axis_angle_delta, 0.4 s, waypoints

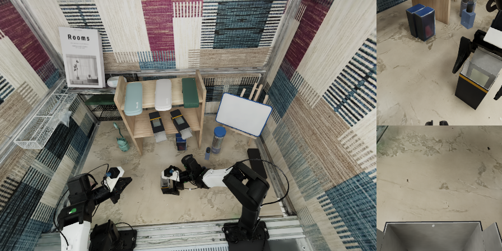R 221 72 83, -6 91 -40, 100 7 1, 92. L 196 217 210, 60 -67 -43, -74 -67 -1, 6. Camera -83 -31 900, 64 -4 -77, -6 -100 0

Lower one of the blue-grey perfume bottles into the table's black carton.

right position: -0.3 -2.4 1.7; rotation: -0.85 0.52 0.07 0.3; gripper: 9.2
left position: 0.0 0.0 0.0; rotation: 0.49 -0.81 -0.32 0.5; gripper: 0.6
